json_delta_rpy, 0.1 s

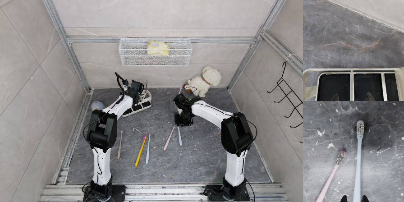R 360 -107 73, 10 6 -99, 1 -100 -6, 17. L 528 219 140, 65 27 -71, 43 -90 5, 26. Camera -122 86 885, 64 -1 -77, -1 -100 1

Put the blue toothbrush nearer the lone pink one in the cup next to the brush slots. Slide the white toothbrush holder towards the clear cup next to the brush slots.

{"right": {"position": {"x": 1.3, "y": 0.0, "z": -6.6}, "rotation": {"roll": -0.5, "pitch": 0.6, "yaw": -0.1}, "grip": 0.17}, "left": {"position": {"x": 1.1, "y": 0.5, "z": -5.2}, "rotation": {"roll": 0.3, "pitch": 0.4, "yaw": 0.0}}}
